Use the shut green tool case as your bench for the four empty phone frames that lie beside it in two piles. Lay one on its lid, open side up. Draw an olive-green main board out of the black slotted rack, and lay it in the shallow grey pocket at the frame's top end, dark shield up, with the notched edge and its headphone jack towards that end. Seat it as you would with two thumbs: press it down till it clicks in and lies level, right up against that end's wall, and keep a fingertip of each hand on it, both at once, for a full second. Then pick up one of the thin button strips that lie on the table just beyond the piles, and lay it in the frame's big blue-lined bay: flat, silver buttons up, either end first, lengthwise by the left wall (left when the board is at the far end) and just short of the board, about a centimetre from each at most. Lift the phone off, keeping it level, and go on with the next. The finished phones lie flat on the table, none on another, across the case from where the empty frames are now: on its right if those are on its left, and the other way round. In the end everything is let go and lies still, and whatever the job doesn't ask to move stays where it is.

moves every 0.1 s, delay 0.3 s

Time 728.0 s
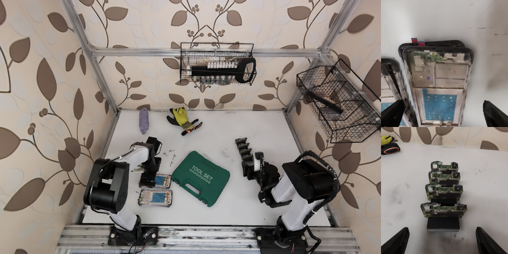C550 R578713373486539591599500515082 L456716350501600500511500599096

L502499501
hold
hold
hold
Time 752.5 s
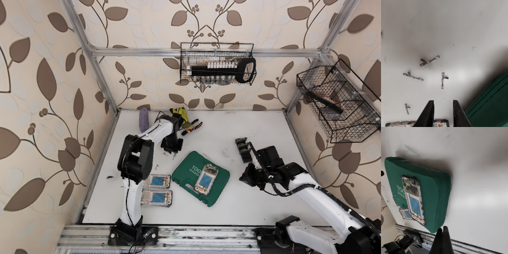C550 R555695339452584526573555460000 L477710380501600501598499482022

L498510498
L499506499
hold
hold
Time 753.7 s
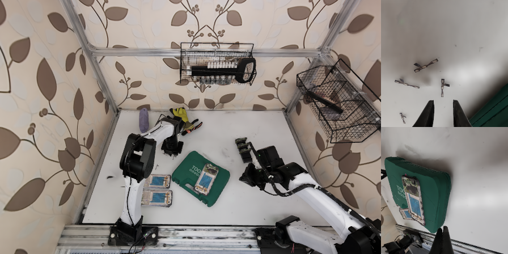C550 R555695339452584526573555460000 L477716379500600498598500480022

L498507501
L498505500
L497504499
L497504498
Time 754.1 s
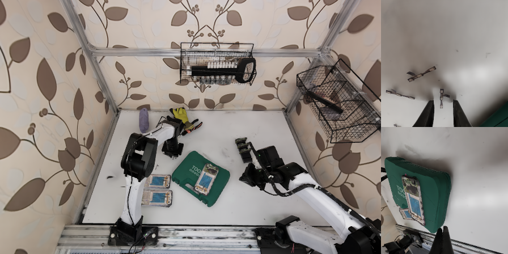C550 R555695339452584526573555460000 L477720380500600499598500480022

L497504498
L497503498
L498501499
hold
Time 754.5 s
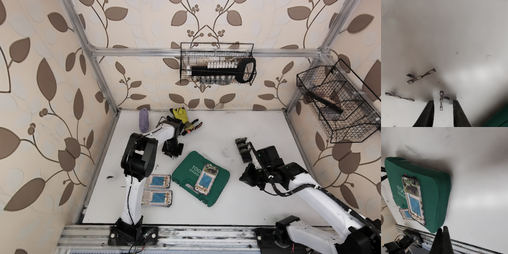C550 R555695339452584526573555460000 L477720380500600499598500480022

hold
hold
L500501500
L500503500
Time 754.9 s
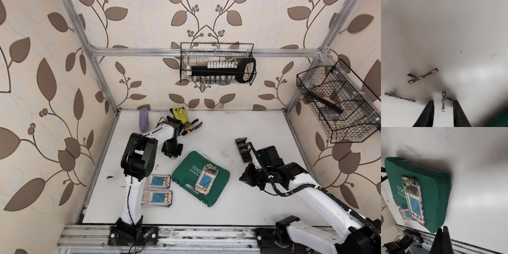C550 R555695339452584526573555460000 L476721379500600498598500481022

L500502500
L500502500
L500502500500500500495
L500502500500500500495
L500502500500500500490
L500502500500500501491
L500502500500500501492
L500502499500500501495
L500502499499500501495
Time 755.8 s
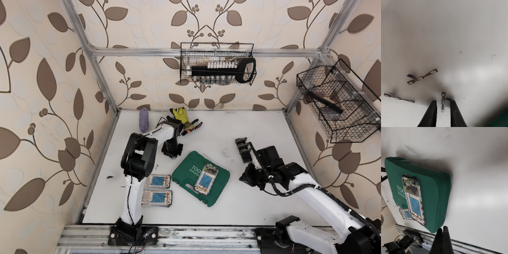C550 R555695339452584526573555460000 L477721380500600499598499481013

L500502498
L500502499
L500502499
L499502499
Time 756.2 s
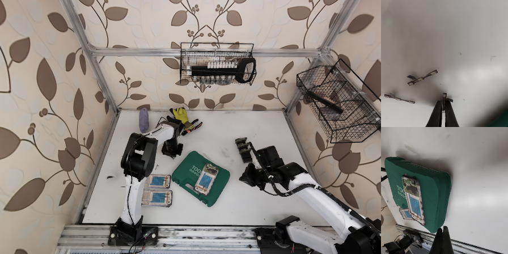C550 R555695339452584526573555460000 L477721380501600499598499481003

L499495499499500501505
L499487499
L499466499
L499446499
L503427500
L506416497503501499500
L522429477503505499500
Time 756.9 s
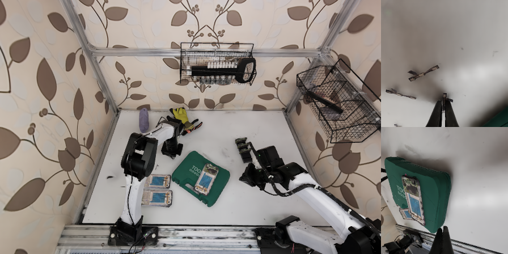C550 R555695339452584526573555460000 L476719379499600496598500481003

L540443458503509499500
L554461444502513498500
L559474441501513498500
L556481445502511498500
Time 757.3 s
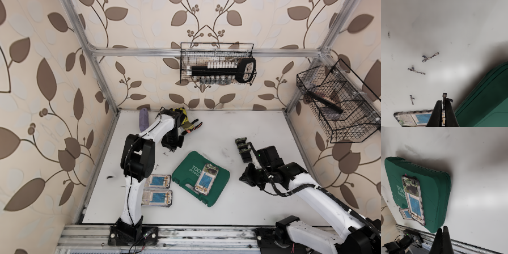C550 R555695339452584526573555460000 L480703379498600497598501478003

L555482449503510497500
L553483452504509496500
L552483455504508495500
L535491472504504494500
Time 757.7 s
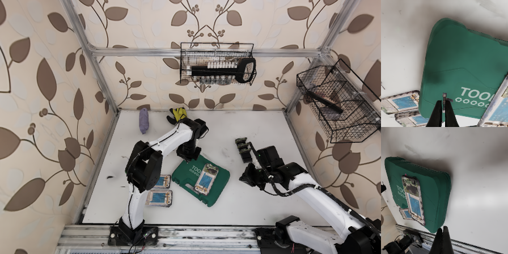C550 R555695339452584526573555460000 L499701360496600495592502460003

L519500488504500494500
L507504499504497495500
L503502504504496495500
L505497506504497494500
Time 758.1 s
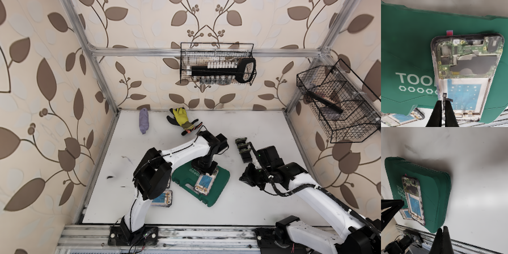C550 R555695339452584526573555460000 L513702345495600496586502449003

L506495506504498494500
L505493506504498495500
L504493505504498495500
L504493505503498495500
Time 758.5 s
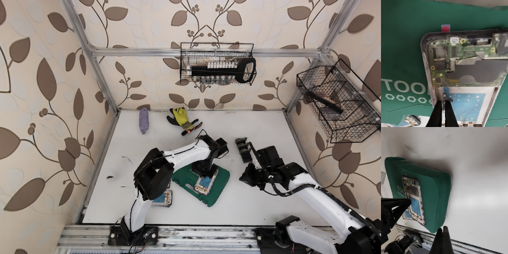C550 R555695339452584526573555460000 L513706344494600495586502450003

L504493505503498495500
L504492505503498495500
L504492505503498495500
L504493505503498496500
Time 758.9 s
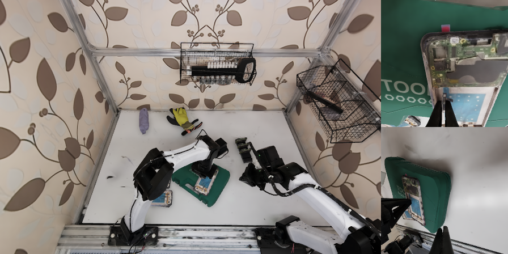C550 R555695339452584526573555460000 L513706344495600496586502450003

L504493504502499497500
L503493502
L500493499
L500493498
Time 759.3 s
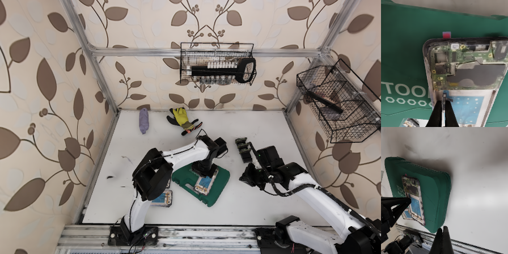C550 R555695339452584526573555460000 L514706346498600498587501451003

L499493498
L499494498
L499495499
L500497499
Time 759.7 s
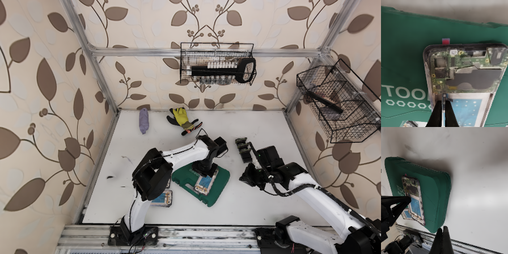C550 R555695339452584526573555460000 L515706346499600499587500451003

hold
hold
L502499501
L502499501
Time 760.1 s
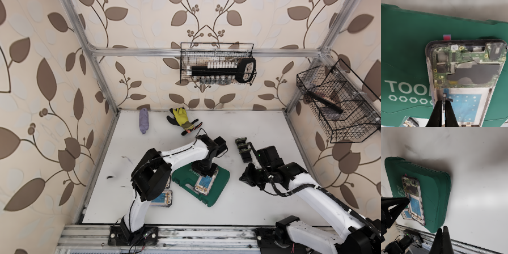C550 R555695339452584526573555460000 L514705346499600498587500451003

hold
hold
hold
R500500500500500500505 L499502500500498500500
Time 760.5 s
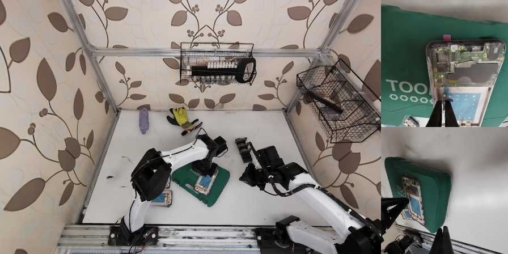C550 R555695339452584526573555460000 L514705346499600499587500451003

L498503501500496500500
L498503501500496500500
L498503500500497500500
L498503500
L498503500
L498503500500498500514
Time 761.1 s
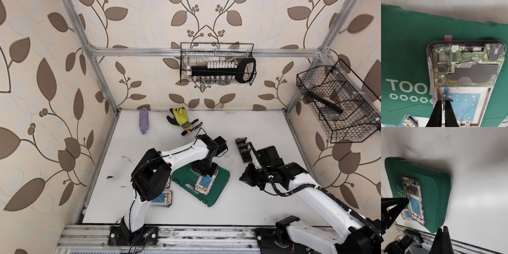C550 R555695339452584526573555460000 L514705346499600499588500453003

L498503500500498500507
L498503500
L498502500
L498501500
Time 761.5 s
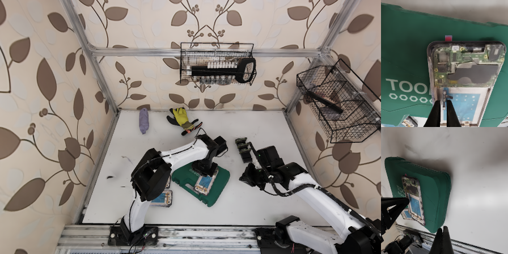C550 R555695339452584526573555460000 L514705346499600499589500454010

hold
hold
hold
hold
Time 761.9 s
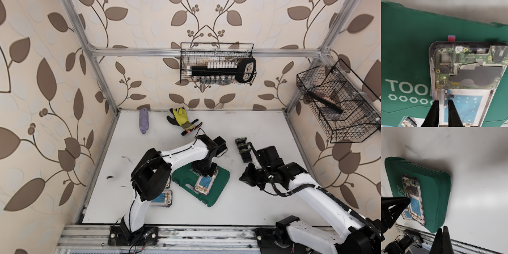C550 R555695339452584526573555460000 L514705346499600498589500455010

L498486499500498500500
L496473498500496500500
L482473493500481500512
L470478488501467499512
R484502504496500494521 L458489483500456500518
R468502509492500487521 L454499481498451501511
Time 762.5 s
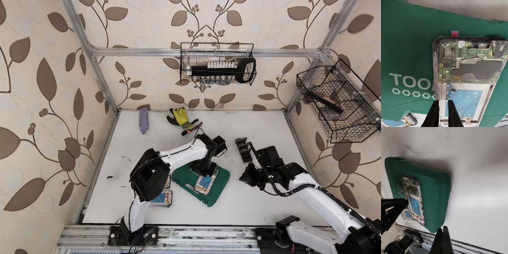C550 R555695339452584526573555460000 L513702346499600498590500457012

R454503513489500481535 L458504484499449501517
R454503515488503478522 L460505486500448501511
R461506513488506476532 L461504485500448500517
R465507511488507474522 L461503486501448500511
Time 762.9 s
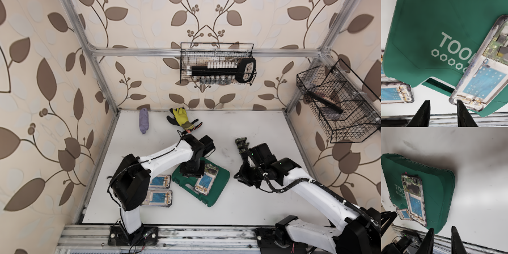C550 R548695341457588521578548460025 L500697340500600499600500496034

R466510508487506473533 L460503486501447501517
R468511505486506472522 L460504486500447501511
R481516500488505475518 L459504485499447501517
R493522494489504479508 L458505484499448502512
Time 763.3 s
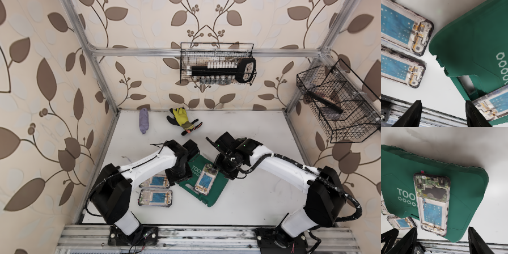C550 R530694347475596511586527457067 L487698335502600499589499546055

R509526488492504483500 L458505483499448502517
R513527489494503487500 L457505482498449502511
R511520492496502491500 L460518483497454502513
R510517492497501493500 L465530483496460503508
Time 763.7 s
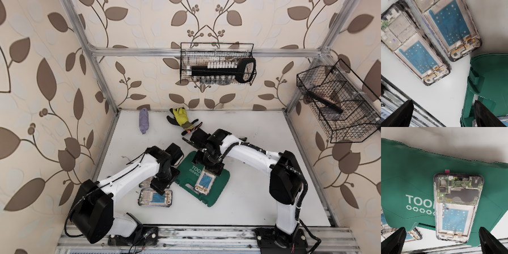C550 R518698351491600503588509454090 L474698331503600502553497585077

R508515493497501493500 L479540488496475503505
R508514493497501493500 L491541496498486502500
R507513494498500494500 L499532504500494501500
R507513494498500494500 L501526507501497501500
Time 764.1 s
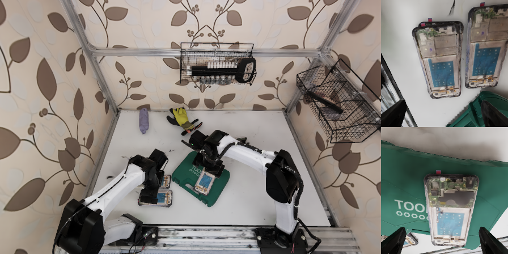C550 R519700350495600501588505452091 L462704326502600501510499600092

R506511494498500494500 L500516507
R504508495498500496500 L499509504
R503503497 L498505502
R503500498 L497505499497500503500
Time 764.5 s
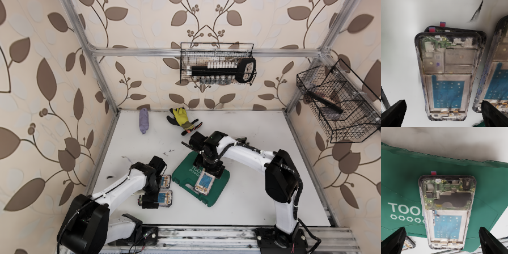C550 R520702350498600500588502452091 L461714326503600501501499600092

R503499499 L496505497497500503500
R502499499 L496505496496500503500
L497503497497500503500
L497502498498500502500
